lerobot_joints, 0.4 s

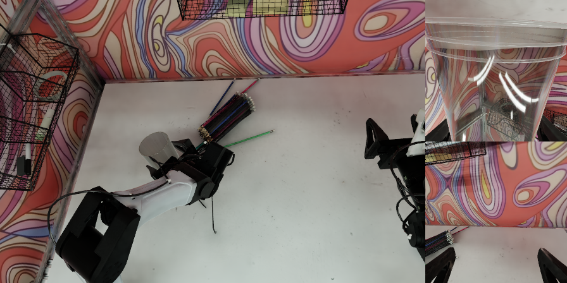R joints -1 70 34 33 -11 7, 400 -280 252, 98 17 -5, 17 -98 -13, 89. L joints -32 110 63 -21 -73 114, 395 251 108, 57 77 -28, -80 60 2, 86. Camera 17 -13 846, 49 15 -86, 7 -99 -13
{"right_j1.pos": -1.4, "right_j2.pos": 69.8, "right_j3.pos": 33.7, "right_j4.pos": 33.4, "right_j5.pos": -11.3, "right_j6.pos": 6.7, "right_grip.pos": 100, "left_j1.pos": -31.8, "left_j2.pos": 109.8, "left_j3.pos": 63.1, "left_j4.pos": -21.3, "left_j5.pos": -73.2, "left_j6.pos": 114.0, "left_grip.pos": 97}

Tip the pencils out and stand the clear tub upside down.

{"right_j1.pos": -1.4, "right_j2.pos": 69.8, "right_j3.pos": 33.7, "right_j4.pos": 33.4, "right_j5.pos": -11.3, "right_j6.pos": 6.7, "right_grip.pos": 100, "left_j1.pos": -30.5, "left_j2.pos": 105.6, "left_j3.pos": 55.0, "left_j4.pos": -15.5, "left_j5.pos": -72.8, "left_j6.pos": 115.7, "left_grip.pos": 83}
